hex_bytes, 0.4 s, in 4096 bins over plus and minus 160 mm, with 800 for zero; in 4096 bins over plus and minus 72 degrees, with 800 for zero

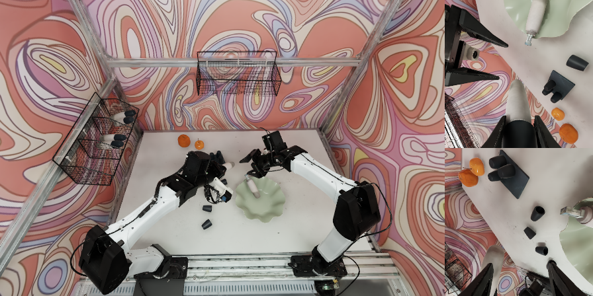R 97 713 476, -65 72 25, 53 67 -53, 59. L -7 673 430, 54 58 61, -61 77 -19, 31. Camera 896, 0 78 63, 100 1 0

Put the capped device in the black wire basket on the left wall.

7A296F73185097F51C5DE5A98773D387767A49AFFF
